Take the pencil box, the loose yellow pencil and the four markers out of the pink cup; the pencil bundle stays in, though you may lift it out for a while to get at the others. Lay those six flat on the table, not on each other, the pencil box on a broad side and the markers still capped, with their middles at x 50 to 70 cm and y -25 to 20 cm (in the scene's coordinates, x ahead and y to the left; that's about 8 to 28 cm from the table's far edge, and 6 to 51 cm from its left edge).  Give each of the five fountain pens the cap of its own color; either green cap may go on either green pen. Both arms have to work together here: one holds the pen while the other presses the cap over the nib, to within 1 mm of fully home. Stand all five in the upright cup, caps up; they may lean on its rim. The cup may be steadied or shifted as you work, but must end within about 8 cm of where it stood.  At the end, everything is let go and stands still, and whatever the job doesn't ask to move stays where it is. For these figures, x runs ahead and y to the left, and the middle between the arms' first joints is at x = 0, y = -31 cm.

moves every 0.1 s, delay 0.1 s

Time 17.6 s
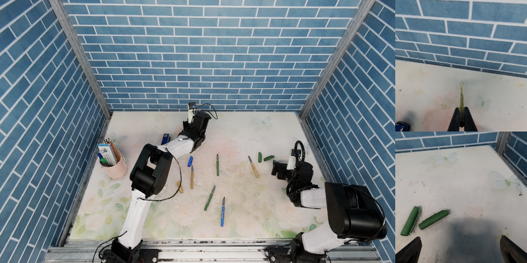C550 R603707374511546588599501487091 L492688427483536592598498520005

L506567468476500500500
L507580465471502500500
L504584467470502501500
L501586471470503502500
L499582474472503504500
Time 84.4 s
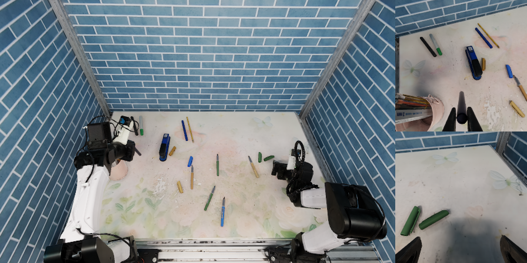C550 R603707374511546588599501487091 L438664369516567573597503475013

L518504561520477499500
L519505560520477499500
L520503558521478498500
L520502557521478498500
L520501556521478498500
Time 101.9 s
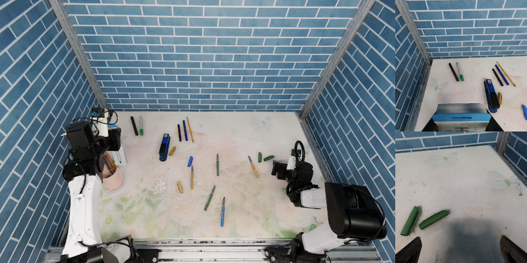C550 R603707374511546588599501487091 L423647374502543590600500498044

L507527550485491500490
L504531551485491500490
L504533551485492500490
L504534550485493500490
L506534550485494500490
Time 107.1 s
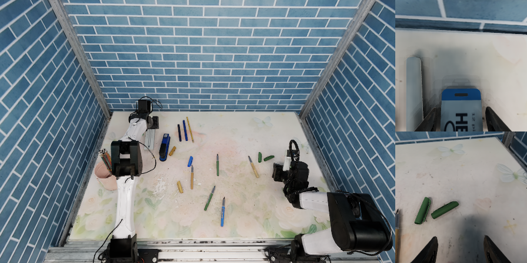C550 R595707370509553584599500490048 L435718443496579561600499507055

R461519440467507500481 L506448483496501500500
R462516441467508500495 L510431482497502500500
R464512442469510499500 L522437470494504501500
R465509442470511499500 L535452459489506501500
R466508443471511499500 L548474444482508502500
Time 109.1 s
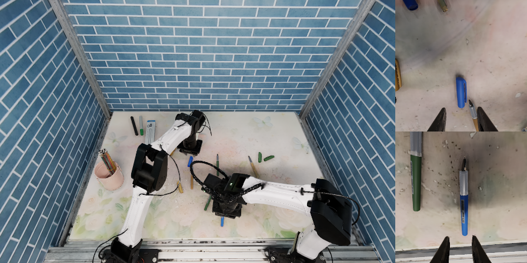C550 R526709316496600502598505483024 L493709384503600506597499475036

R507501494498500496500 L494500485494499502500
R505501496498500497500 L494500486494499502500
R503500498 L494500486494499502500
L494500486494499502500
L495500488495499501500
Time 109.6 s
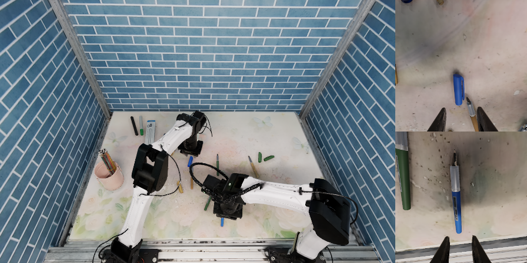C550 R528709314500600500598500482024 L493709383502600504597499475036

L496499492497500501500
L498498495
L499496499
L500496501
L500497502
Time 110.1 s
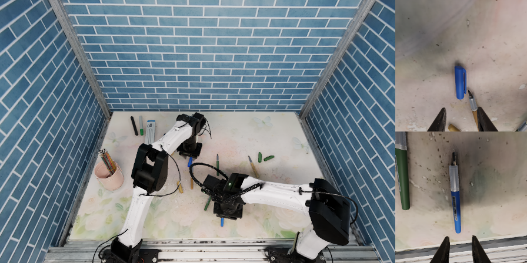C550 R528709314500600499598500482024 L491709380500600500597500476036

L500498501
L500499501
hold
hold
hold
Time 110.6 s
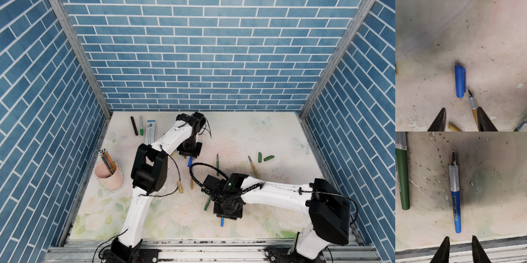C550 R528709314500600499598500482024 L492709380500600501597500476036

hold
R499507509501499500500 L501509508500499500495
R499512516501498500500 L501515513500498500495
R498515519 L501519516
R498516516501497500500 L501527515
R497514512501496501500 L501533510498498501500
R497513509501496501500 L502533507498499501500
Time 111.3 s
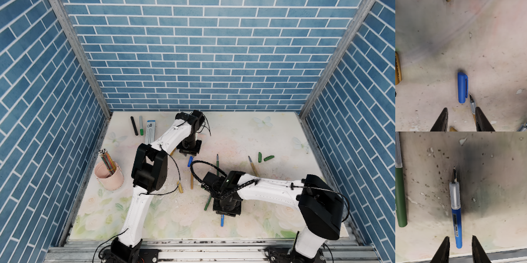C550 R528714318501600499598499483024 L491709383501600503597499477032

R498511506501497501500 L503528506
R500511503 L502528504
R502512501 L501530502497499501500
R504514499 L500533500496499502500
R505516498 L500534500496499502500
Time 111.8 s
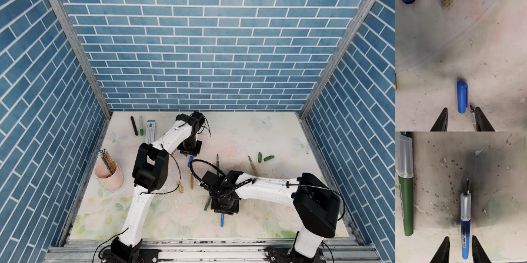C550 R526716321498600500599502485024 L492712385502600504597499477032

R504514499 L500532500496499502500
R504511499 L500528500496499502500
R504508499 L500525500497499501500
R505506498 L500523499497499501500
R506506498 L499522499497499501500
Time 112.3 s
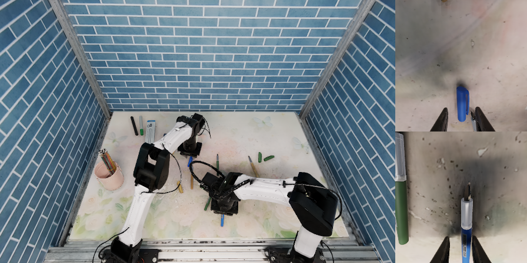C550 R526719321498600501599502485024 L492715385502600503597499477032

R506506498 L500519500497499501500
R506506498 L500517500497499501500
R505505498 L500513499
R503503499 L500505501
R501502500 L501497503
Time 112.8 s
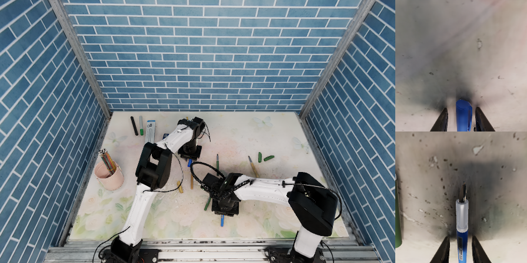C550 R527720320499600500599501485024 L492721384500600500598500478032

L501497502
L501497502
L501497502
L501497501
hold
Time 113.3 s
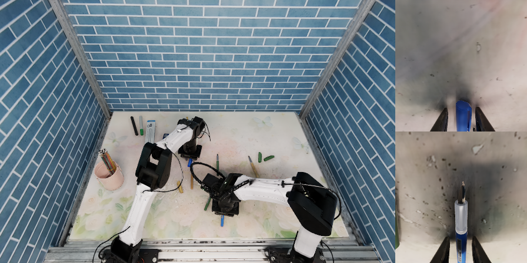C550 R527721320500600500599500486024 L492721385501600501598499478032

hold
hold
R500499500500500500475 L500500499500500501469
R500499500500500500475 L500500499500500500469
R500500500500500500491 L500500499500500500485
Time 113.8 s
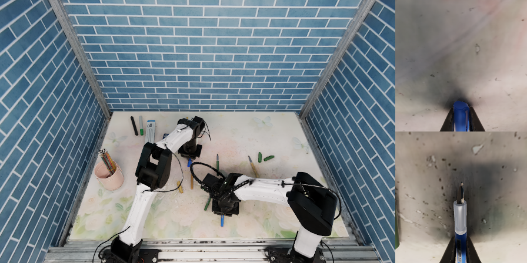C550 R527721320500600500599500486010 L492721385501600501598499479016

R500499500500500500491 L500500499500500500485
R500499500500500500491 L500500499500500500485
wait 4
R500484501501500500491 L500485498501500500490
R500468502502499501491 L500470498502500501490
R496460511507493508491 L498457498507499501490
R492456519513487515491 L497445500513498500490
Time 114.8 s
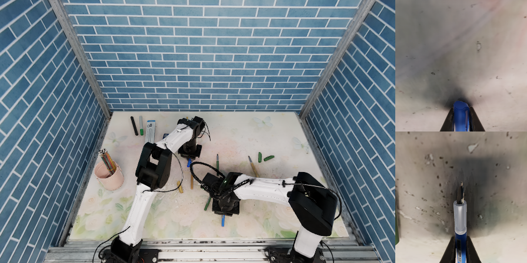C550 R528718320500600499599500487010 L492720385501600500598499479016

R490460527519481520491 L494438501521497500490
R488468531523477523491 L494438502526496500490
R487476531524475523491 L494445503529495500490
R483476531524473524491 L494450505530494500490
R479473530524472525491 L493453506531493500490
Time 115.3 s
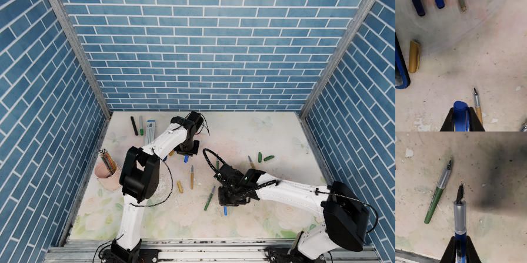C550 R528707329477596516597521509010 L488701381500598521599504483016

R477469530525471527491 L492452507532492500490
R475466529526469529491 L493450507532492500490
R474463529528468530491 L493447507533491500490
R471460528529467531491 L493446507533491500490
R471458527530466531491 L492446505534491499490
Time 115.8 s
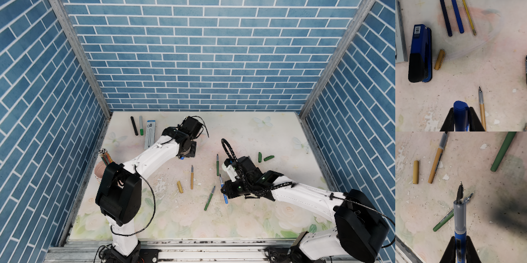C550 R527703339448581525582539542010 L484688377496587550599509492016

R470457525531467530491 L494445504534491499490
R470459524531467529491 L496445504534490499490
R470464520529468527491 L502444504534490499490
R472465518528469526491 L504445503534489499490
R471462517529471526491 L507446501533489498490
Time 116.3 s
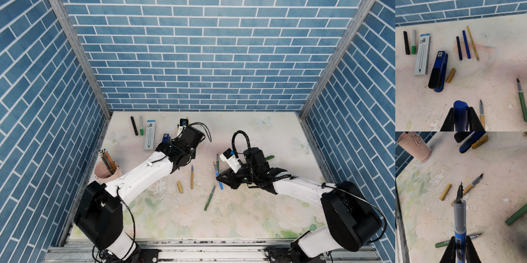C550 R521697350420556522551544574010 L484673375491565575599511503016

R469456519530471527491 L508445499533489497490
R468453520530472527491 L511444498533488496490
R469454518530472527491 L513444496534488495490
R469455516530472527491 L517444495534488494490
R470458515531472527491 L518444494533488493490
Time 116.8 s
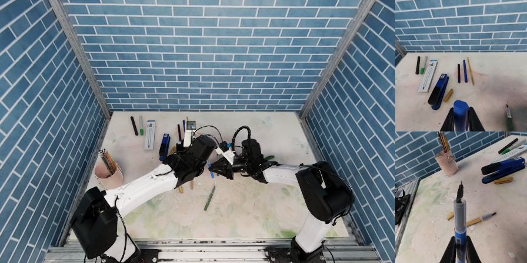C550 R512691359405529507517533593010 L491660373485537592599507513016

R471461515529473525491 L518449494531489494490
R473465513527474524491 L516459494528490495490
R480470507520479519491 L513478495521492500490
R486476501514484514491 L510489495515493503490
R493481495509489509491 L505494496510494502490
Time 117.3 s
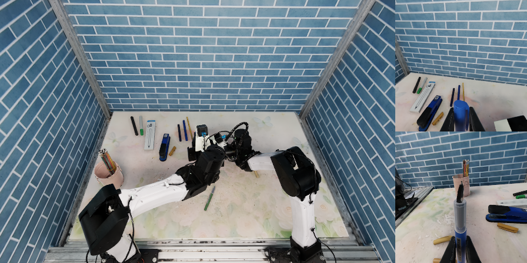C550 R502685368401505487488509599010 L500649370480507598598500520016

R496483494507492506491 L501498497506496501490
R498487494505494504491 L499497498504497499490
R498491494504496503491 L499497498503498499490
R498493495503497502491 L500498499
R497493496503497502491
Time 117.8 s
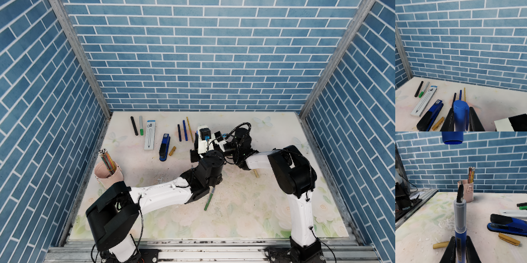C550 R501682368402501482482503598010 L501649370477501597597500523016

R497495497502497501491
R497496497502498501491
R498499498
R499501498
hold
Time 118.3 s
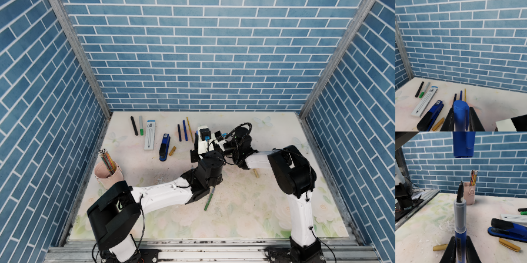C550 R500680367402500479479500598010 L500649370476500597597500524016

R500502500
R500502500
R500502500
R500502500
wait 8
R500501501 L501505500
R499501502 L501510500
R499500502 L501509500
R499499502 L500505500
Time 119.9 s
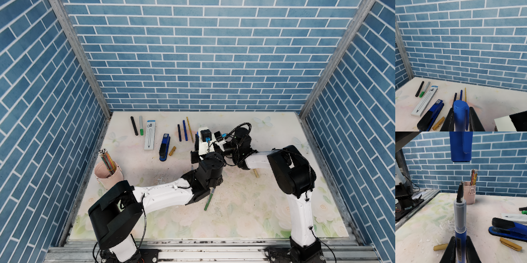C550 R500681367402500479479501598010 L501651370476500597597501524016

R499497502 L500500500
R499496502 L500501500
R499496502 L500505500
R499496502 L500505500
R499496502 L500505500
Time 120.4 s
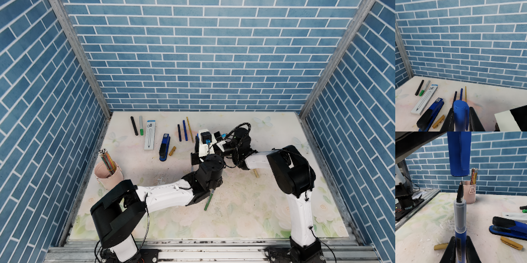C550 R500681367402500479479502598010 L501653370476500597597501524016

R500496502 L499504500502500499490
R500497502 L499505500
R501498501 L499503501
hold
L499495501
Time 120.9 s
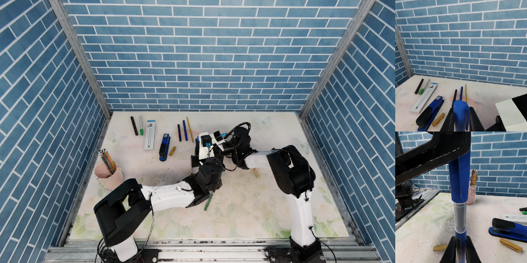C550 R500680367402500478478501598010 L501657370476500597597502524016

L499495501
L499496501
L499496501
L499497500
L499498500
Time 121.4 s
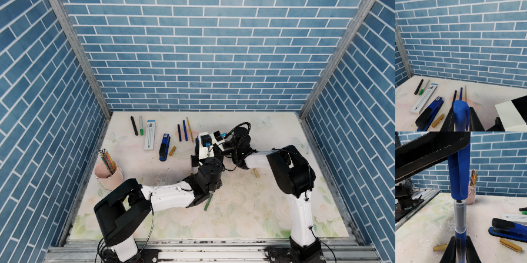C550 R500680367402500479479501598010 L501656370476499597597501524016

hold
hold
hold
L500514500
L500527501
L500530501
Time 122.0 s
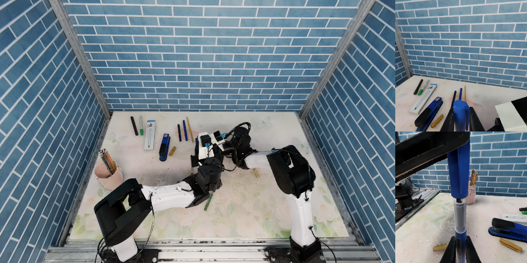C550 R500680368402500479479501598010 L501657370476499597597500524016

L500530501498499503490
L499522500497499505490
L499516500497499505490
L498521499495500508490
L498526499493500511490
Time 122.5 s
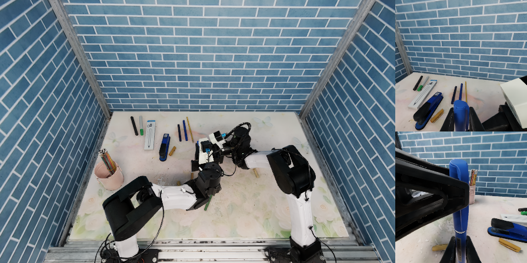C550 R500680368402500479479500598010 L501664370476499597597502524016

L498530499492500512490
L498529499492499513490
L498532499491499514490
L497535499490499515490
L497537499489499517490
L497539498488499518490
R499498500 L497541498488499519490
R500498500 L496542498487499519490
R500497501 L496539498488499519490
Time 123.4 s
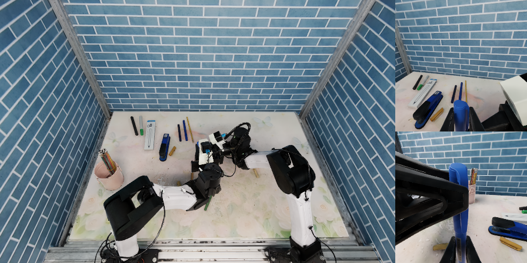C550 R500681368402500479479501598010 L501666370476500597597502524016

R500497501 L496539498488499519490
R499496500 L496538498488499519490
R499497500 L496538498488499519490
R500497501 L496538498488499519490
R500497501 L496538498488499519490
R500497501 L496538498488499519490
R500497500 L496538498488499519490
R500497500501500501521 L498516500495499508490
R500497500501500501521 L500494501503500497490
R500497500502500501516 L500495501503500497490
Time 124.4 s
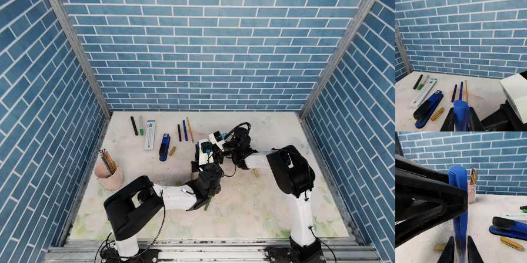C550 R500681368402500479479502598021 L501666370476500597597503524016

L500492500503500496490
R518504504499504498494 L479495496
R535503509497509497494 L459496492
R547514507488515488500 L439496487496496502490
R551524506480519481500 L433490485493493501490
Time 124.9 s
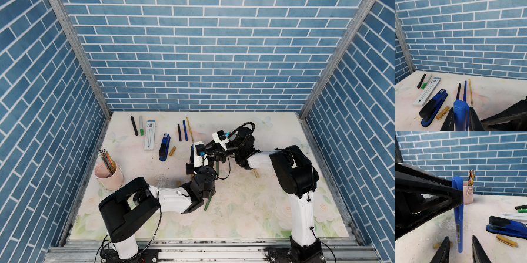C550 R505680369401500483483503599024 L493667368475500597597503525016

R547530502479522474500 L435491483490491500490
R545538500479524469500 L435501480486490501490
R543547495478523467500 L434508480484489501490
R543552491476522467500 L434511479483488500490
R545553489475522467500 L435510479483488499490
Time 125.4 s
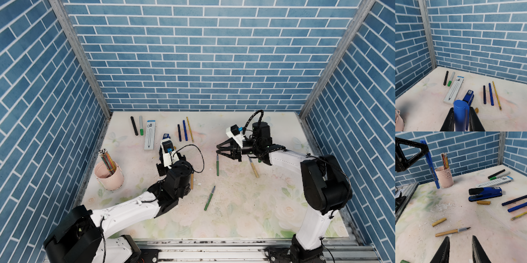C550 R523680373404526511516519597024 L466659361462508592592499538016

R546550488475521468500 L436507479484489497490
R546545488475521468500 L439500480487489495490
R546540488476521469500 L442495480490489494490
R546534490477520469500 L457495484492492495490
R547530490478521470500 L470497488493494497490
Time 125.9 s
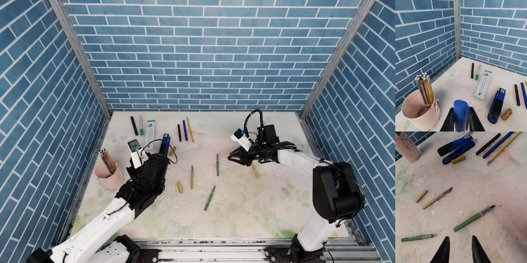C550 R538693373425561523550531581024 L440658354447522582584499554016

R548528489478521470500 L485499493494498498490
R549528487477522471500 L493500495496499499490
R548527486477522471500 L497498496
R549528486476522471500 L498495497
R549532485474523470500 L498494497
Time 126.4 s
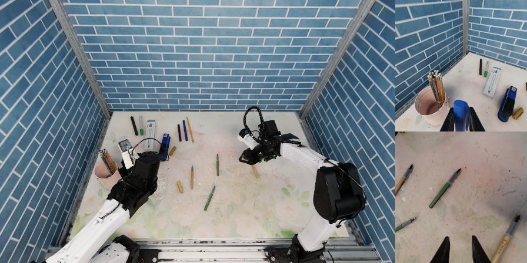C550 R552698373455586525578523558024 L435659353445528579582501557016

R549536483473523470500 L498493497
R546536483473522472500 L498494498
R543532483475521474500 L498496498
R535526485479517479500 L499499499
R528521485483513484500
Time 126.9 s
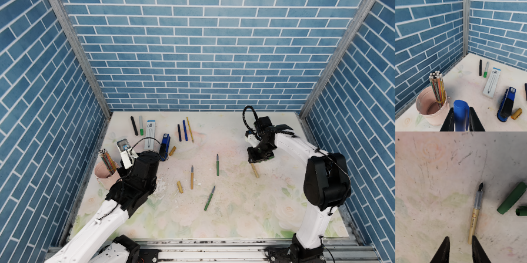C550 R565705375488598512595508531024 L435658352445528579582500557016

R520516483486508489500
R514513484489504492500
R511512485490502495500
R509512486491501496500
R508512487491500496500
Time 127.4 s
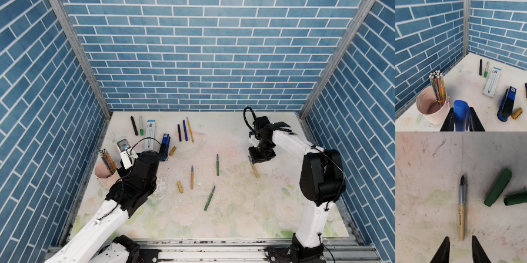C550 R569707374496600508598502522024 L435658352445528579582500557016

R507512487492500496500
R506510488493500497500
R504506491495499498500
R502503494497499499500
R501503496
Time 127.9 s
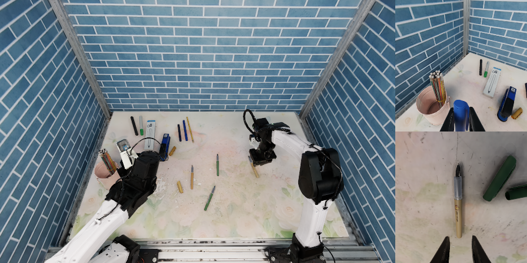C550 R571709372499600501598500521024 L435658352445528579582500557016

R500502498
hold
hold
hold
hold
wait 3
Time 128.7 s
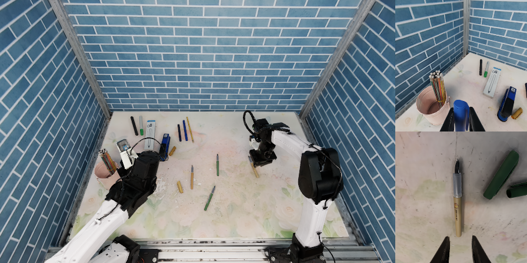C550 R571709371500600500598500521024 L435658352445528579582500557016

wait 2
L476497501502489501490
L453495502503477502490
L437494503503469503490
L435493503504467503490
L437493503504468503490
